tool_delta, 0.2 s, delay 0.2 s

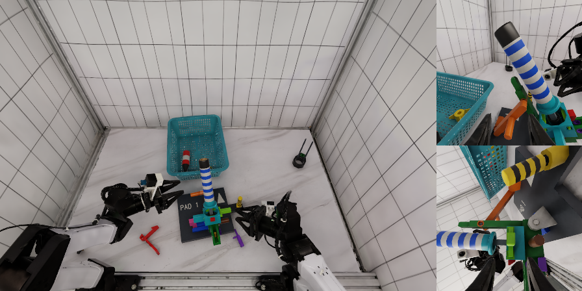R 74 753 322, -80 35 48, 8 87 -49, 35. L -137 686 390, 91 1 42, 42 -2 -91, 38. Camera 886, 0 76 65, 100 0 0

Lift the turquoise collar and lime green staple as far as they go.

R498499499501499500499 L500500500500500500499
